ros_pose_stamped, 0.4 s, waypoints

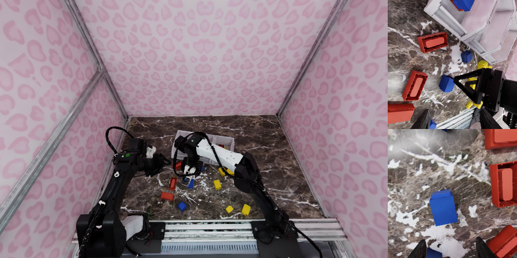R 246 83 73, -20 12 -97, 31 95 5, 54. L 251 205 158, 28 -60 -75, 28 -69 67, 53. Camera -116 58 889, 64 1 -77, -1 -100 -1
right_pose: {position: {x: 0.2462, y: 0.0829, z: 0.0734}, orientation: {x: -0.153, y: -0.981, z: -0.043, w: 0.109}}
right_gripper: {position: 0.0537}
left_pose: {position: {x: 0.2512, y: 0.2049, z: 0.1584}, orientation: {x: 0.916, y: 0.185, z: 0.084, w: 0.346}}
left_gripper: {position: 0.0531}

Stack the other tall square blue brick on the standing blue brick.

right_pose: {position: {x: 0.2278, y: 0.0821, z: 0.0212}, orientation: {x: -0.147, y: -0.980, z: -0.020, w: 0.131}}
right_gripper: {position: 0.0552}
left_gripper: {position: 0.0537}
